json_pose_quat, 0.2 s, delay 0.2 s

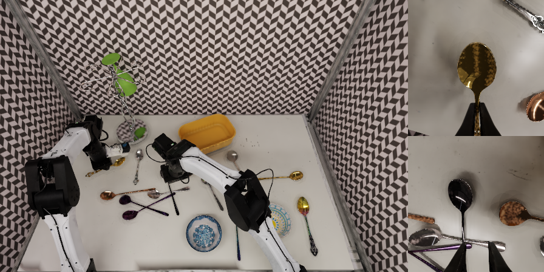R 367 71 62, 20 17 -96, 36 -93 -9, 27. L 422 354 49, 4 1 -100, -89 -46 -4, 5. Camera -88 -41 889, 62 0 -78, 0 -100 0
{"right": {"position": [0.367, 0.071, 0.062], "rotation": [0.066, -0.975, -0.179, -0.117], "gripper": 0.027}, "left": {"position": [0.422, 0.354, 0.049], "rotation": [0.016, -0.854, 0.519, -0.013], "gripper": 0.005}}

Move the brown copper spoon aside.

{"right": {"position": [0.357, 0.082, 0.052], "rotation": [0.067, -0.980, -0.171, -0.070], "gripper": 0.028}, "left": {"position": [0.429, 0.363, 0.028], "rotation": [0.005, -0.849, 0.529, -0.004], "gripper": 0.000}}
